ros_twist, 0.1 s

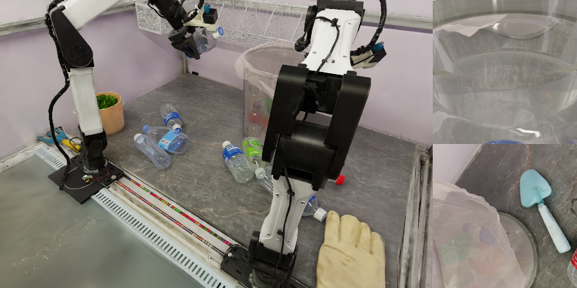R 392 -240 293, 66 1 -75, -58 -63 -52, 92. L 355 140 325, 45 -34 -82, -89 -21 -40, 61. Camera -255 -355 577, 63 45 -63, 58 -82 0

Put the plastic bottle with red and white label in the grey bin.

right_twist: {linear: {x: -0.019, y: -0.029, z: -0.067}, angular: {x: 0.15, y: 0.33, z: -0.28}}
right_gripper: {position: 0.092}
left_twist: {linear: {x: 0.032, y: -0.086, z: 0.068}, angular: {x: -0.30, y: -0.11, z: 0.11}}
left_gripper: {position: 0.021}
